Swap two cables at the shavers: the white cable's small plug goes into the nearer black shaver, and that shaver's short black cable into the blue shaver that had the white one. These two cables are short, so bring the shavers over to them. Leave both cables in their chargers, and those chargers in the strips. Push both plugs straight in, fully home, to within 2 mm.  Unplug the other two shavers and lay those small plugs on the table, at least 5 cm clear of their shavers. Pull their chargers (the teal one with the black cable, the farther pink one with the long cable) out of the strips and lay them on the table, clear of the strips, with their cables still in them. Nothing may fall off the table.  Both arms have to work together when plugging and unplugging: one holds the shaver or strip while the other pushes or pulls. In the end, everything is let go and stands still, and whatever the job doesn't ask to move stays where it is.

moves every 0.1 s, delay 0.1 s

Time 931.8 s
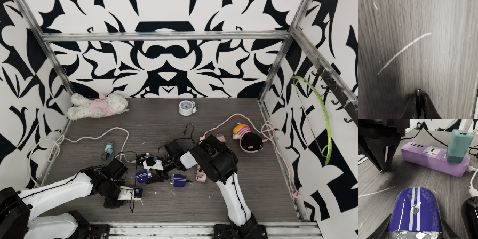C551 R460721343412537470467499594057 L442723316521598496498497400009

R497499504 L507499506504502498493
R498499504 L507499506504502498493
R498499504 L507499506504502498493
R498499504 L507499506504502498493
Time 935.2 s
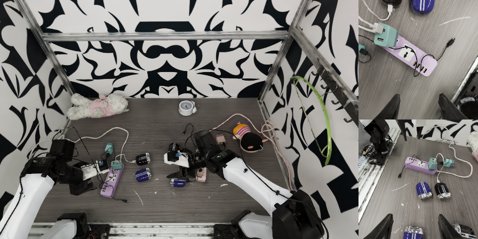C551 R493678333415553504496486599062 L414691326523595520543508410050

R537513485489508484500 L490482504501496496500
R531510488490506486500 L493484503502497496500
R527510489491505487500 L495485503502497496500
R526508490492505489500 L494484504502496496500
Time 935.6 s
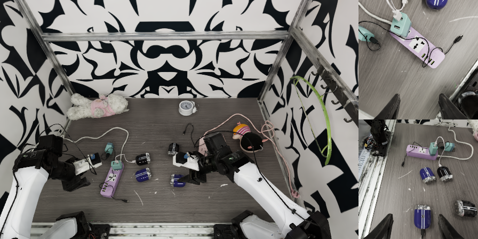C551 R502678330422562507502492600062 L409688328522596520550507414050

R523506491493505490500 L495484504502497496500
R520506492493504491500 L498486504503498496500
R517507494494503492500 L499487503503499497500
R516507494494503493500 L500488502503499497500
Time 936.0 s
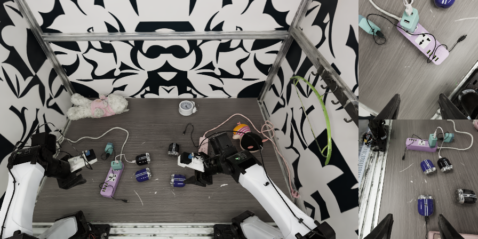C551 R507676328426566508506495600062 L406686329521595521554506416050

R515507494495502493500 L500487503503499497500
R514506495495502494500 L500488504503498497500
R513505496495502494500 L500488504503499497500
R511507497495502495500 L502489503503499497500
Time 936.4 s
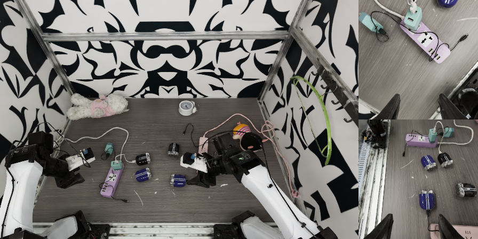C551 R510676327428569509509496600062 L404685330521596521556506417050

R508507497496501495500 L503489502503500497500
R506508498496500496500 L504490501503501497500
R505507498497500496500 L505490501503501497500
R504507499497500497500 L505491502504501497500
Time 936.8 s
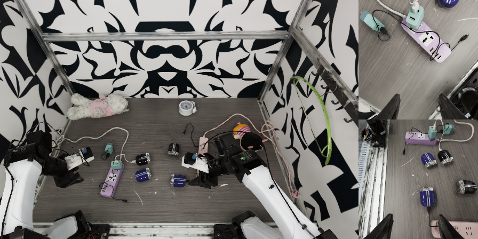C551 R510676327429569509509497600062 L404685330521596521557505418050

R504507499497500497500 L505491502504501497500
R504506500497500497500 L504492502503500498500
R503505500497500498500 L503494501503500499500
R501503500 L502496500
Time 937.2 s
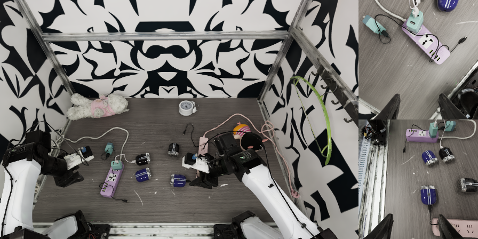C551 R511677327430571507509499600062 L405683330523595523556506418050

L501498499
hold
hold
hold
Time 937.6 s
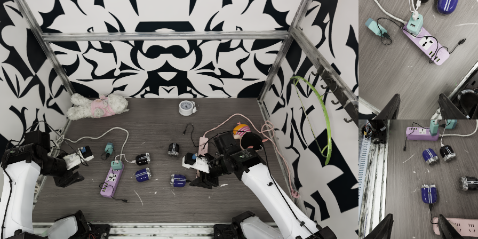C551 R512678326431572507509500600062 L405682330523594524556507418050

hold
hold
hold
hold
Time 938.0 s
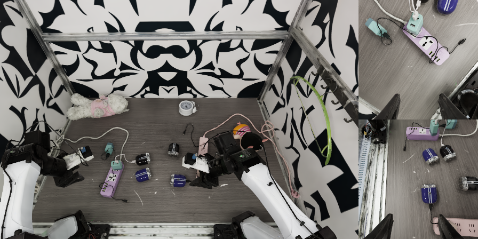C551 R512678327431572507509500600062 L405682330523594524556507418050

hold
hold
hold
hold
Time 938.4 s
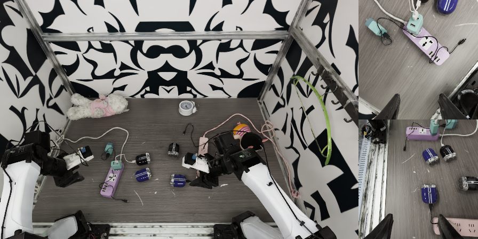C551 R512678327431572507509500600062 L405682330523594524556507418050

hold
hold
hold
hold
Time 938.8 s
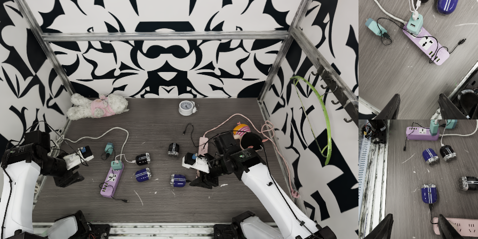C551 R512678327431572507509500600062 L405682330523594524556507418050

done
